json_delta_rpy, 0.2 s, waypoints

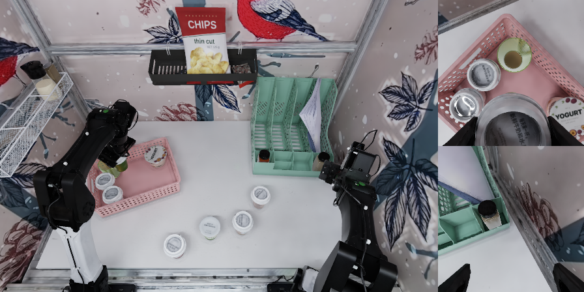R 331 -471 187, 66 -34 -67, -45 -89 0, 85. L 415 315 180, 17 37 -91, 91 -42 0, 71. Camera -124 -59 875, 64 0 -76, 0 -100 -1

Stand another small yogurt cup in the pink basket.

{"right": {"position": {"x": 0.0, "y": -0.1, "z": -0.1}, "rotation": {"roll": 0.0, "pitch": 0.0, "yaw": -0.1}, "grip": 1.00}, "left": {"position": {"x": 0.5, "y": -0.2, "z": -19.3}, "rotation": {"roll": -0.1, "pitch": -0.3, "yaw": -0.3}, "grip": 0.79}}
